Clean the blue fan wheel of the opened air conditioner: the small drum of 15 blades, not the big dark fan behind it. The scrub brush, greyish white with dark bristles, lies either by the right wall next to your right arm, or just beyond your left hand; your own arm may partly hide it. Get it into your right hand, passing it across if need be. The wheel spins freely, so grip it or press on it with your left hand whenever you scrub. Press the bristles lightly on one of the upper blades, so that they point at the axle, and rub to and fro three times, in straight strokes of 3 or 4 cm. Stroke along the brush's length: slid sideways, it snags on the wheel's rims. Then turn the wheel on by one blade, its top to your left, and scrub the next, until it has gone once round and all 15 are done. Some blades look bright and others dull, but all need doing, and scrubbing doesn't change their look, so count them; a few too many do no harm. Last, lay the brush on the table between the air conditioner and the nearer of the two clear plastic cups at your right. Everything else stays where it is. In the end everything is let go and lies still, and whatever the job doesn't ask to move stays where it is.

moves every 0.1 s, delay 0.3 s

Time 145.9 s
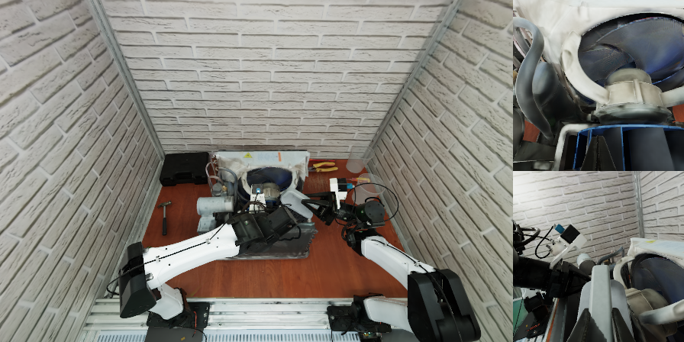C549 R539639343404486526523521595016 L501653345493550586600502506000

hold
hold
hold
hold
hold
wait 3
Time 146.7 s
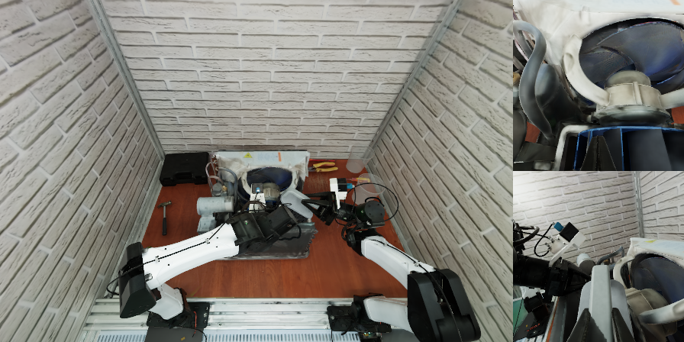C549 R539639343405486526523521595016 L501652345493550586600502507000

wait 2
L514494502502506500500
L527487504505512500500
L535490500502517500500
L539497495498520499500
L530508490492518500500
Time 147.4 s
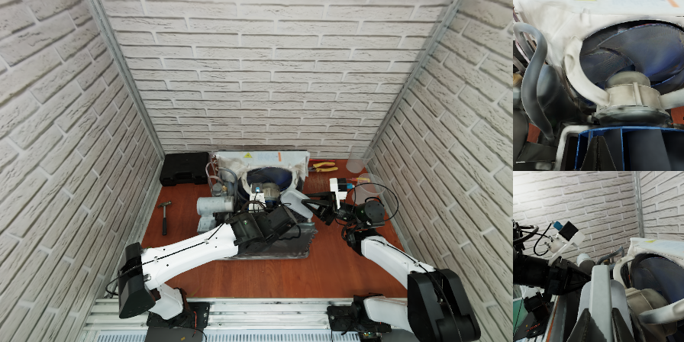C549 R539639343405486526523521595016 L502651346494550587600502505000

L522516488488516500500
L515514490491511500500
L510509493494508500500
L501508496496502501500
L495510497496498501500
